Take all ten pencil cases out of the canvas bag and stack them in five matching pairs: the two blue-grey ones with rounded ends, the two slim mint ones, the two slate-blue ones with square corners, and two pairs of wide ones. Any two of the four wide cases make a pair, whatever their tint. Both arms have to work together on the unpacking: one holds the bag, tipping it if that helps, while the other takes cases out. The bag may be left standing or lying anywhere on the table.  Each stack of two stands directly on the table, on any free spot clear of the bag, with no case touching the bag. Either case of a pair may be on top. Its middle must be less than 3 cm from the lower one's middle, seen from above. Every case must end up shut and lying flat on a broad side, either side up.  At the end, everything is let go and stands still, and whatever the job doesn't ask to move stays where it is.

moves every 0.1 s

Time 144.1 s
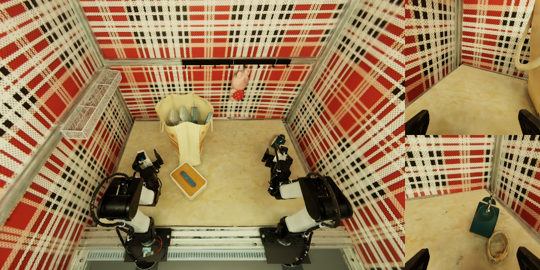C551 R600688377531515594595500468089 L423682371463501593592490537089

L506492506497507501460
L512484512493514503460
L517474517491520504471
L520472520488523505492
L523483517482525505500
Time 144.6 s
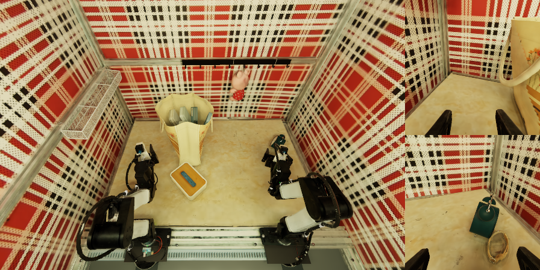C551 R600688377531515594595500468089 L426670375477501597597494523043

L526492514478526505500
L526492509477526505500
L526490505478526505500
L526486501479526504500
L526483498479526504500
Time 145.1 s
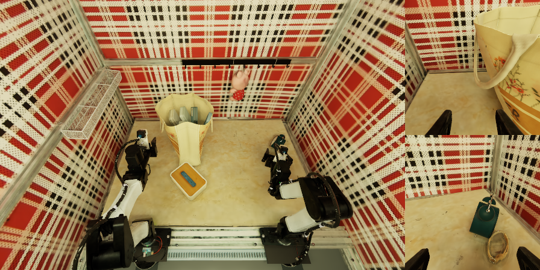C551 R600688377531515594595500468089 L433660380504521598600502496043

L526481495480526503500
L526479493481526503500
L526483492480526502500
L526486492479526502500
L526486492480526501500
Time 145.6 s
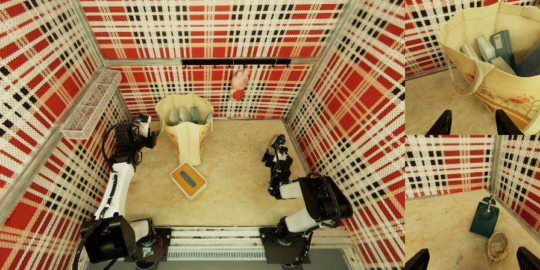C551 R600688377531515594595500468089 L440647382529539587594504467043

L527485491481526501500
L528486491482526500500
L529487491482526500500
L532491491482526499500
L535494491482526499500
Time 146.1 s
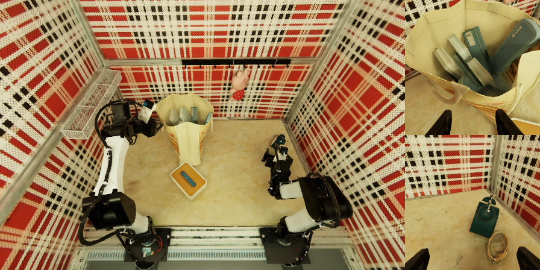C551 R600688377531515594595500468089 L448639385549554568581498442043

L537501491483526498500
L535505491484524498500
L529507489486519497500
L524507488489516497500
L520505488491513497500
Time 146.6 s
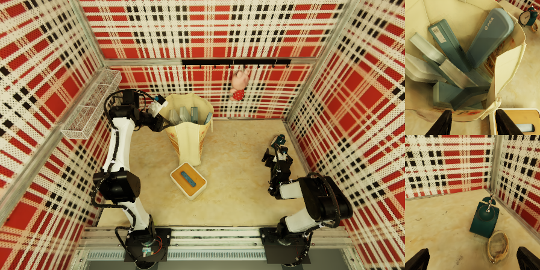C551 R600688377531515594595500468089 L457641387562564546566489426043

L517502491493511497500
L516501493494510497500
L515502494495509496500
L514502494495509496500
L514501494495509496500
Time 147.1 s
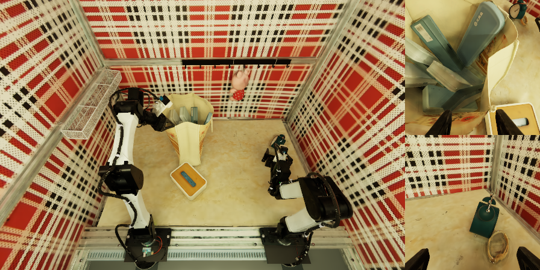C551 R600688377531515594595500468089 L461643388566566537559485421043

L513499495496508496500
L511498493496506496500
L508497491497504496500
L507495492498503496500
L507495493498503496500
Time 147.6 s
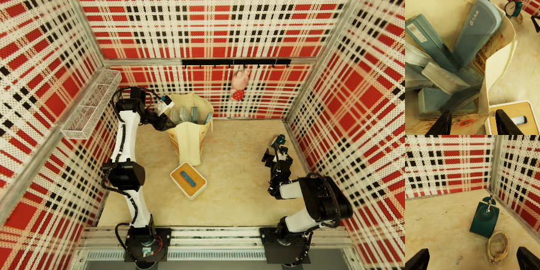C551 R600688377531515594595500468089 L462643388567566533556483419043

L506495493498503496500
L506495494499502497500
L504498496
L502500498
hold
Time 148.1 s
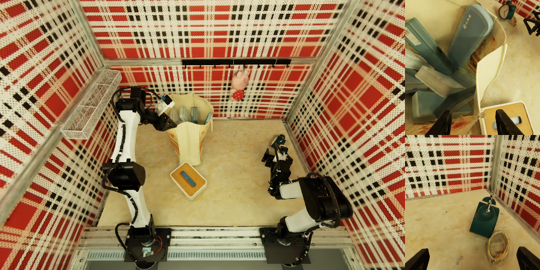C551 R600688377531515594595500468089 L464642386570565531554480418043

hold
hold
hold
L508504503498500502500
L517507507498499504500
L524510511497499505500
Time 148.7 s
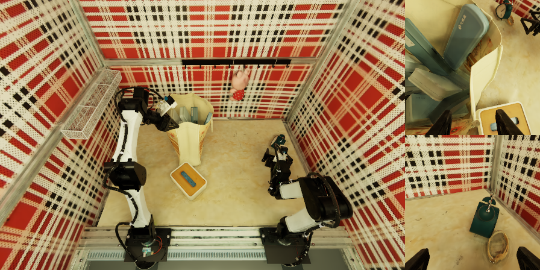C551 R600688377531515594595500468089 L468643385571565528552479417043

L522512515497497507500
L511509517498495506500
L505509517500494506500
L503508515500494505500
L504508515501495505500
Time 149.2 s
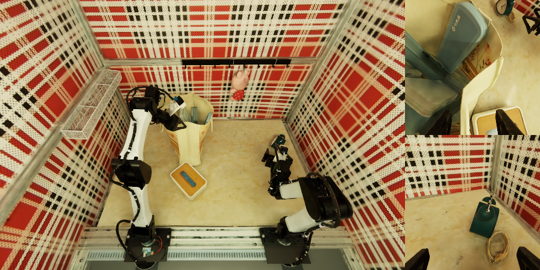C551 R600688377531515594595500468089 L475646388568569525553478418043

L504509513501496504500
L502510513501496504500
L501510513501496503500
L501511513501496503500
L502511512501497503500
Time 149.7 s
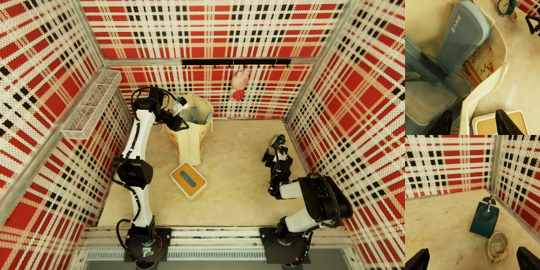C551 R600688377531515594595500468089 L478648389567570525554478419043

L502509511502497503500
L499507511502497503500
L497505510502496503500
L496502509502496503460
L496502508502497503460
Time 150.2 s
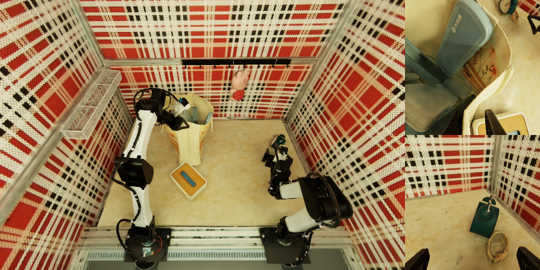C551 R600688377531515594595500468089 L479650390567570526554478419014

L496502507502497503479
L495502506501497503500
L496501506502497503500
L496502506502497503500
L496501506502498503496
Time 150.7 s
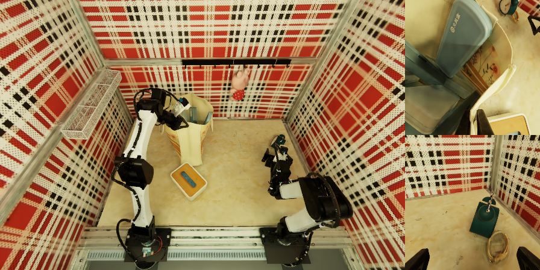C551 R600688377531515594595500468089 L479650390567570526554478419005

L497501505502498502496
L496501505502498502496
L497501505502498502496
L497501504502499502496
L497501503
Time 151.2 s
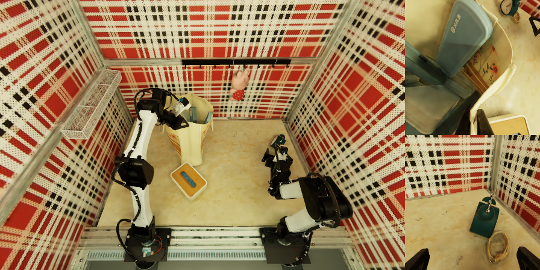C551 R600688377531515594595500468089 L479650391567570527555478420005

L497501503
L497501503
L500499508501499502496
L503498513500498501496
L510496516499497501496
L516496515499496500496
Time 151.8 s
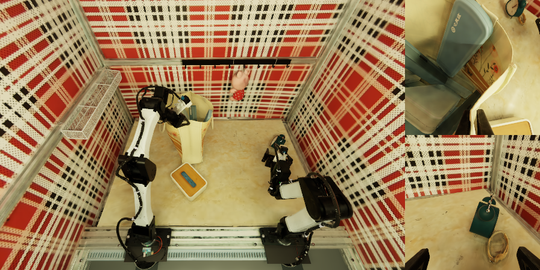C551 R600688377531515594595500468089 L480650395564571529558479422005

L524496510498496499496
L529495506498495498496
L537495504498494497496
L543496503499493496496
L548496499499492495496
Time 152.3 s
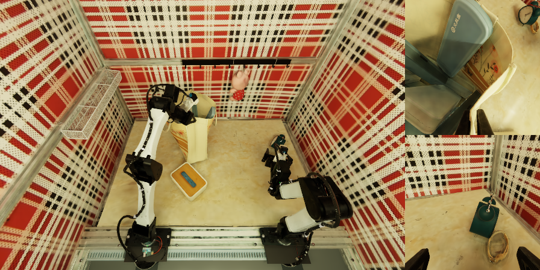C551 R600688377531515594595500468089 L489649398557574537569482430005

L553496494499493494496
R501489504497494499461 L555496483499494494496
R502478508495488498461 L557496474498496494496
R501465511493483498480 L555496465498498494496
R496460513492480497500 L553496459497500494496
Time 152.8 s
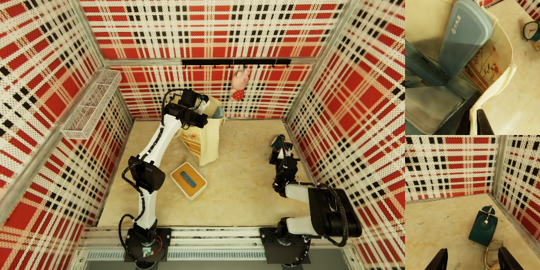C551 R603679379524515596597499476051 L504649394550573546579482442005

R490481509490483497500 L539496466497502494496
R486492505487482498500 L535496464497502495496
R487494503484482498500 L534496460497502496496
R491489502489486498500 L529496464497503496496
R490475501492485498500 L533495458497505497496
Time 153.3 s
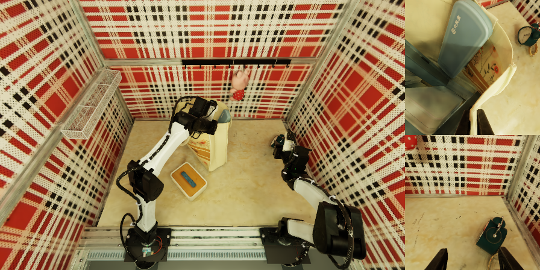C551 R601671381507526596600495494051 L514649386548572551583482448005

R488476499491484498500 L535495454497506496496
R491482499492487498500 L529495459497506497496
R489475497493486498500 L530495454496506497496
R487475495491484498500 L531495452496506497496
R490478496493487499500 L525495457496506497496
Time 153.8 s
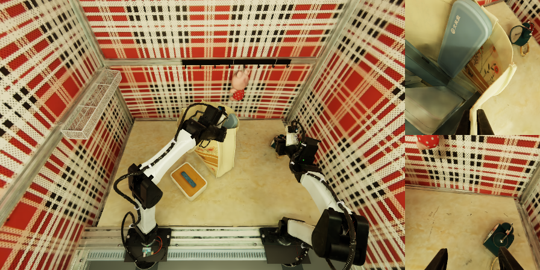C551 R598663382493535593599494510051 L523650376547571553585481451005

R489473494494486498500 L527495453496506498496
R486476491491485499500 L528495451496506498496
R488480492493487499500 L523495457496506498496
R486476492493486499500 L524495453496506498496
R483482490490485499500 L525494451496506498496
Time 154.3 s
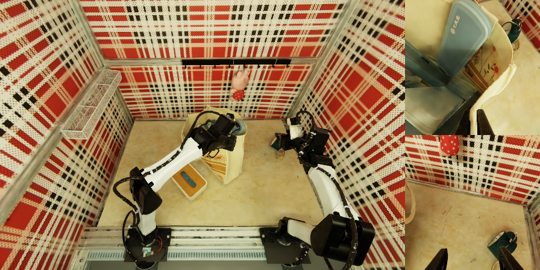C551 R595652380480541589597494525051 L531650365546570554586481452005

R486487491491488499500 L519494457496505498496
R484482489492486499500 L521494453496506498496
R481484486490485499500 L521494450496505499496
R484487489492488500500 L515494458495505499496
R480486487492486500500 L517494454495506499496
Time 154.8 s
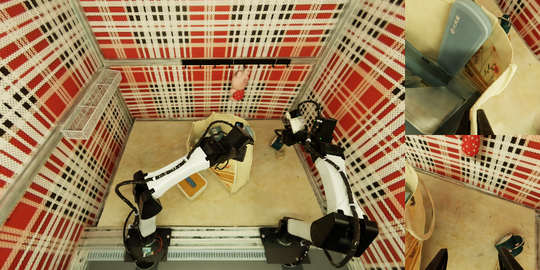C551 R590644378468548582592495539051 L539650353546570555586480454005

R475488483489484500500 L518494453495505499496
R480490487491486500500 L513494461496505499496
R474491484491484499500 L517494456496505499496
R468497479488481499500 L519494455496504500496
R472499483490484499500 L515494463496504500496
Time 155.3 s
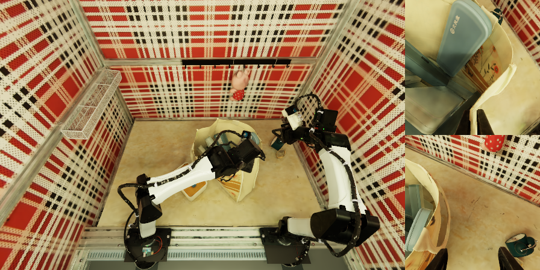C551 R583639375457557570585498553051 L545650341545570556587480455005

R471503482489483499500 L516495464496504500496
R470511480487482498500 L514496467497504500496
R474508484490484499500 L510495473497503500496
R475510485490485499500 L510496473497504500496
R478510484491486499500 L509497475497505501496
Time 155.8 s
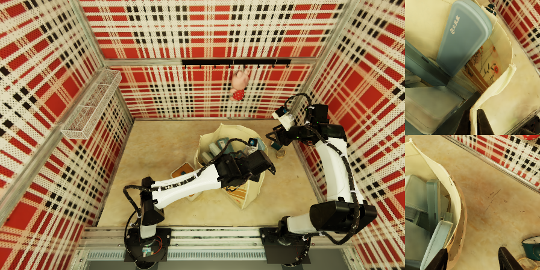C551 R575643371449566555575503567051 L549650333545569556587480456005

R478507486492486499500 L509497476497505501496
R480506488493488499500 L509498478497505501496
R486503490495491500500 L508498478498505501496
R490500492497494501500 L508498479498505501496
R494498494499496501500 L508499479498505502496
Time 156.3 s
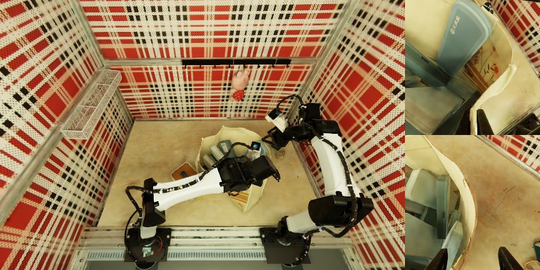C551 R570645368445571545568506573051 L550650330545569557588479456005

R495497495499497502500 L508499479498505502496
R495497496499497502500 L508500480498504502496
R495496496499497502500 L506500481498505502496
R495496497 L505500484498505502496
R496498498 L503500486498505502496
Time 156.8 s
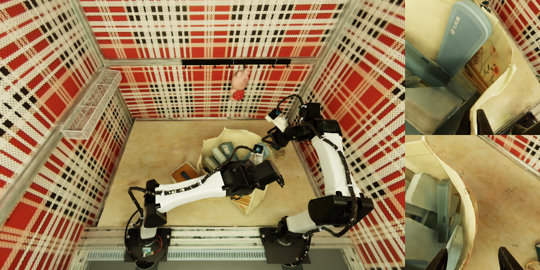C551 R570644367444570544567507574051 L552650327545569557588479456005

R497500499 L503500488498505503496
R498501500 L503500488498505503496
L503500488498505503496
L503500488498505503496
L502500489498505502496
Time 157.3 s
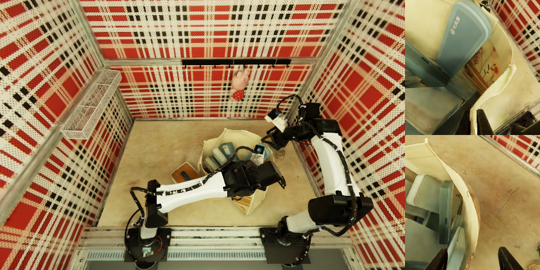C551 R569645367443570543566508575051 L553650326545569557588479456005

L500500490498505502496
L499500493498504502496
L498500495498503502496
L498501496498503502496
L498501498
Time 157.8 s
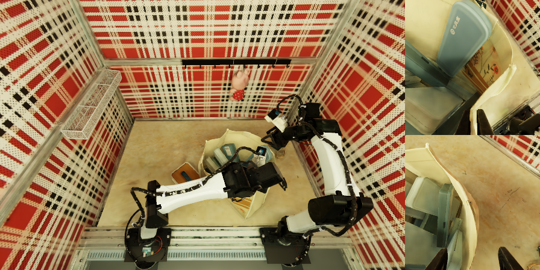C551 R569645367443570543566508575051 L553650324546570554586480453005

hold
L499501500
L499501500
L499501501
L499501501
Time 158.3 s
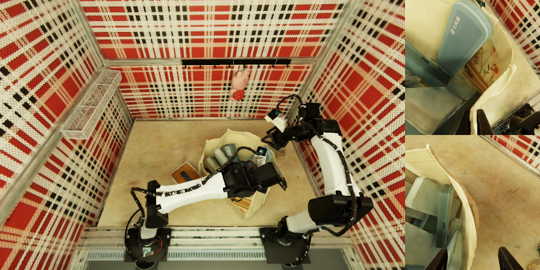C551 R569645367443570543566508575051 L553650323546571554586481452005

L499502502
L499502502
L499502502
L499502501
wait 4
L499502500500499500532
L500501500500499500532
L500501501500499499523
hold
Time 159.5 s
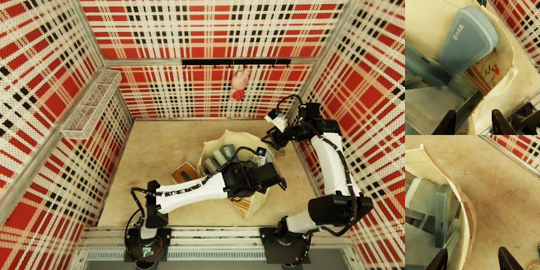C551 R569645367443570543566508575051 L552650323545572553586482452035

L502499501
L502498501
R492508503 L502497501
R485517506500502500500 L502497501
R480524509 L497486496
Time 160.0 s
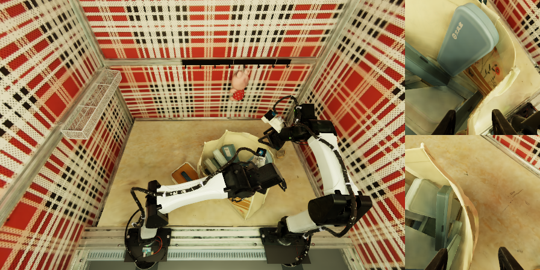C551 R566647368442570542564508576051 L553651323545572553586481453036

R481524510501504499500 L492476491
R486516514503505499500 L487466489502501499540
R489512515504505500500 L484461487503502499540
R495504513504505500500 L485471501507506500535
R500502508503504500500 L487480514511510500515
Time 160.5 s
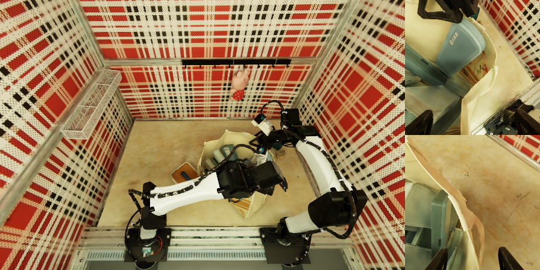C551 R558655372442570542565508575051 L551641320550569553584479449085

R503500504501504499460 L492488524515513500508
R503501501501503499460 L500490530516516499500
R503501500500502499469 L508488530517518497500
R502501500500502499489 L513486528517520496500
R502501499500502499492 L513484526518521495500
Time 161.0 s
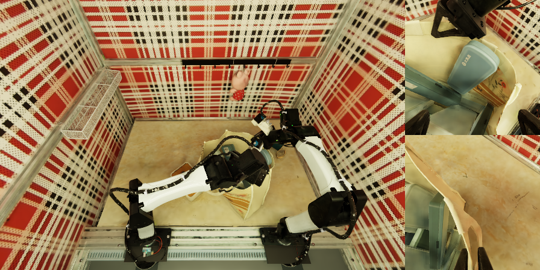C551 R558656372443570543566508574009 L548642332557561555575489435088

R503501500501502499492 L513481525518521494500
R503500501501501499492 L512483522518522494500
R502501502 L512484519519522493500
R498496499502500497492 L511491512519522493500
R494491496504500495492 L511496506519522493500
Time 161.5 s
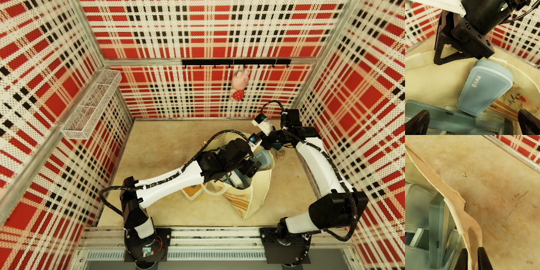C551 R558655372444570544567508574009 L548644342570550551560500420088

R490487494505500493492 L511498501518521493500
R490486494505500493492 L511496499517519493500
R491488495505500493492 L510492498516517492500
R496492498504500495492 L508486498513513492500
R497493499503500495492 L506485498511511493500
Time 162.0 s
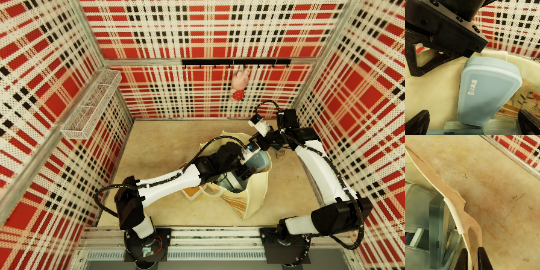C551 R555652369448571547568501574009 L550650342579542544545509411088

R497493499503500495492 L505485498510510493500
R497492499504500495492 L504490498510510494500
R497492498504500495492 L503494499509509495500
R497492498504500495492 L504496499509509496500
R498493499504500495492 L504493499508508496500
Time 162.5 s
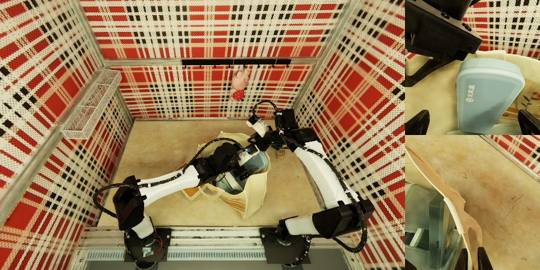C551 R553650368450572548568498573009 L550652342584537540537514408088

R500494501503499496492 L503490498507506496500
R502496502503499496492 L503489499505505496500
R502496502502499497492 L502490499504504497500
R502496502502499497492 L502490499503503497500
R502496502502499497492 L501491499503503497500
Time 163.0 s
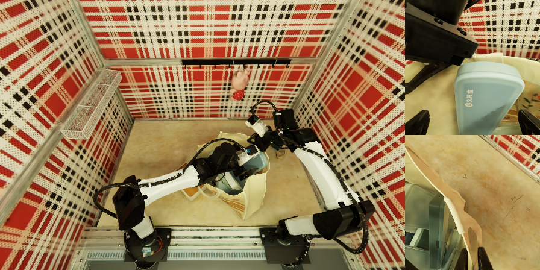C551 R552650367450572549568497573009 L551651342586535538535516408088

R502497503502499497492 L501492499502502498500
R503497503502499497492 L500494499
R503497503503500497492 L500496499
R503497503503500498492 L500498500
R503498503503500498492
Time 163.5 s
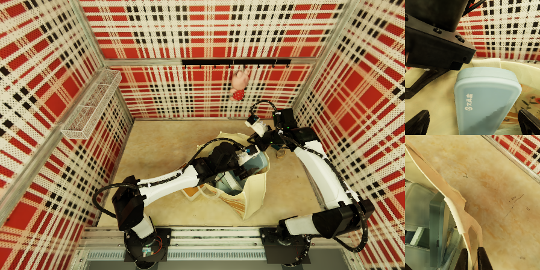C551 R552649367451573548567496574009 L551650342587532537533517407088

R503498503503500498492
R502498503503500498492
R502498503
R502498503
R502497503
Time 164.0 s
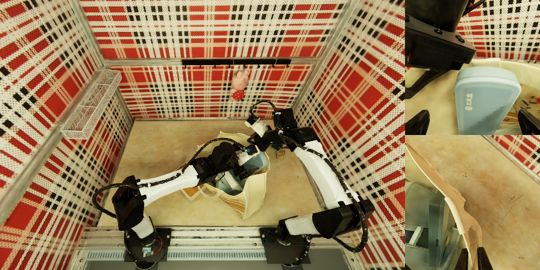C551 R552650367451573548567495574009 L551650342587532537533517407088

R501497502
R501498502
R501497502
R501498502
R501498502
R501498502
R501498502
R501498502
R501498502
R501498502
R500498502 L503502496504502499500
R500498502 L505505492507504498500
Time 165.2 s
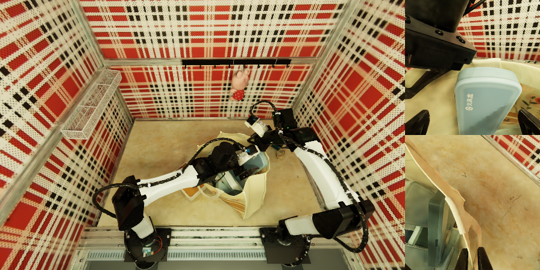C551 R552649367452573549566494574009 L551649342587531537533518407088

R500498502 L510507493507505497500
R500499502 L513512494506505498500
R500498502 L516511496504504499500
R500498502 L518515497502504500500
R500499502 L518520498500503502500
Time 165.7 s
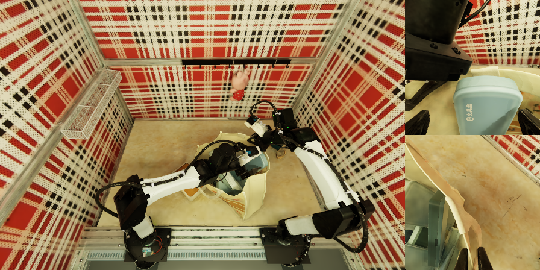C551 R552649367452573549566494574009 L554650342589526538532523408088

R500499502 L514516498499503502500
R500499502 L514510498
R500499501 L515506498
L516508498
L516512498
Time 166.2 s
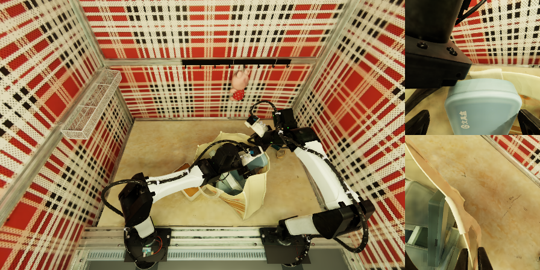C551 R552649367452573549566494574009 L556651344589526537532523408088

L514513496
L511511496
L509508496
L509508496
L509508496
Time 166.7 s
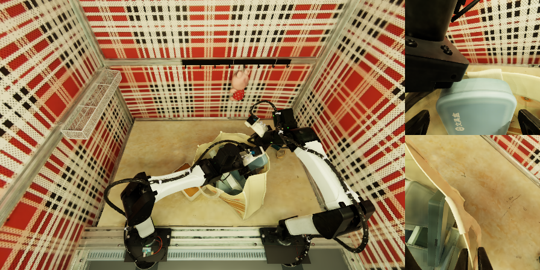C551 R552649367452573549567493574009 L557651344589526537531523408088

L509508496
L507508496
L504505497
L503503497
L502502497
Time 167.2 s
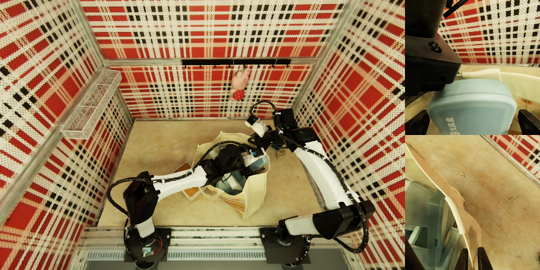C551 R552649367452573549567493574009 L559653344589527536531523408088

L502502497
L501501497
R498499501 L501501497
R498499501 L500500497
R498499501 L500500497
L500500497
R498499501 L500500497
L500500497
L500500498
L500500498
L500500498
L500500498
L500500498
L500500498
L500500498
L500500498500500500460
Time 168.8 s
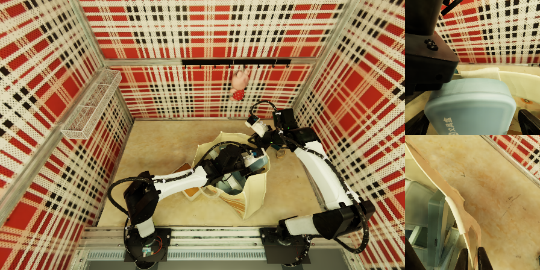C551 R553649367453573549567493574009 L560653343590527535530523407081

L500500498500500500460
L498500502500499500460
L497500504500498500460
L490492507500498498460
L483485510500498495490
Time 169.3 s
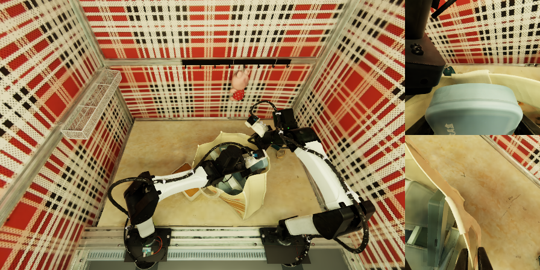C551 R552649367453573549567493574009 L560653342590527534528523407074

L476478512500498492490
L471471513500498490490
L470464516501497488490
L469462518501495489490
L469453511500495491490
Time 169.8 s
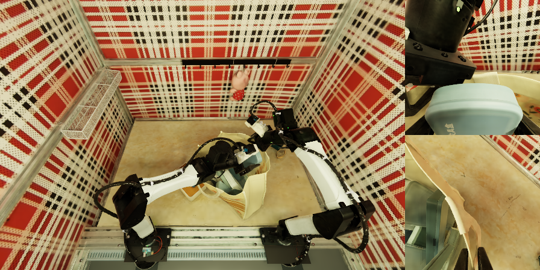C551 R552649367453573549567493574009 L552645343593519532528521406074

L469443504499494493490
L466434497498494495490
L462426496498492496490
L457427495497491497490
L454435495496491499490
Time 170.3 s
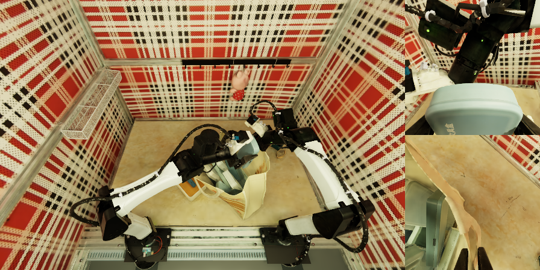C551 R552649367452573549567493574009 L541618337594512533530520407074

L451446497494489502490
L449453499493488504490
L445458500493487505490
L441461500493487505490
L455479505494488505490
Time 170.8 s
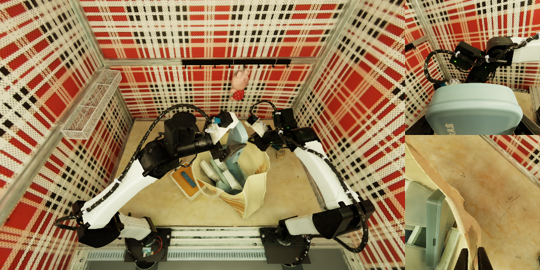C551 R552649367452573549567493574009 L524594331592513537534518408074

L471496508495490504490
L486510512495492505490
L493513516495492504490
L494508517497492502490
L494504517498492501490
